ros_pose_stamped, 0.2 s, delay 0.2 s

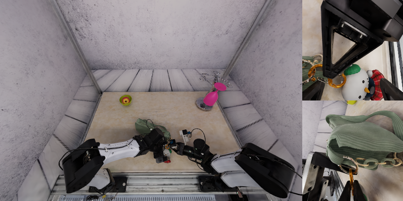R 192 -59 87, 41 86 -31, 25 -43 -87, 3. L 162 -30 81, 5 -66 -75, -100 -8 0, 86. Camera -60 59 803, 66 0 -75, -1 -100 -1
right_pose: {position: {x: 0.1916, y: -0.0587, z: 0.0875}, orientation: {x: -0.810, y: 0.010, z: -0.247, w: 0.532}}
right_gripper: {position: 0.0031}
left_pose: {position: {x: 0.1623, y: -0.0296, z: 0.0809}, orientation: {x: 0.687, y: -0.637, z: 0.258, w: 0.238}}
left_gripper: {position: 0.0856}

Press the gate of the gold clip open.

right_pose: {position: {x: 0.1932, y: -0.0583, z: 0.0891}, orientation: {x: -0.808, y: 0.009, z: -0.249, w: 0.534}}
right_gripper: {position: 0.0000}
left_pose: {position: {x: 0.1593, y: -0.0289, z: 0.0793}, orientation: {x: 0.687, y: -0.638, z: 0.253, w: 0.240}}
